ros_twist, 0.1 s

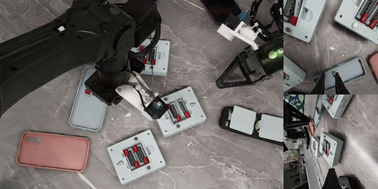R 282 -132 72, -27 80 -53, 33 -44 -83, 0. L 257 81 69, -8 -1 -100, -77 64 6, 20. Camera 11 13 723, 35 3 -94, 1 -100 -3

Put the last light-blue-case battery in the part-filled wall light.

right_twist: {linear: {x: 0.000, y: 0.000, z: 0.000}, angular: {x: 0.00, y: 0.00, z: 0.00}}
right_gripper: {position: 0.000}
left_twist: {linear: {x: 0.031, y: 0.102, z: -0.028}, angular: {x: 0.10, y: -0.11, z: 0.51}}
left_gripper: {position: 0.020}
